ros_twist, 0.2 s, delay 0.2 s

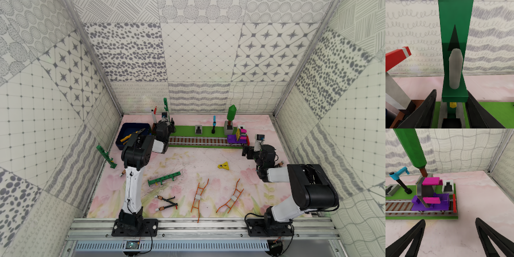R 394 -297 96, 92 2 -39, 0 -100 -5, 92. L 593 205 103, 99 -2 -14, -2 -100 0, 50. Camera -135 44 878, 64 0 -76, 0 -100 0

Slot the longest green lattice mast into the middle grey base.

right_twist: {linear: {x: 0.000, y: 0.000, z: 0.000}, angular: {x: 0.00, y: 0.00, z: 0.00}}
right_gripper: {position: 0.092}
left_twist: {linear: {x: 0.001, y: -0.003, z: 0.003}, angular: {x: 0.00, y: 0.00, z: 0.00}}
left_gripper: {position: 0.050}
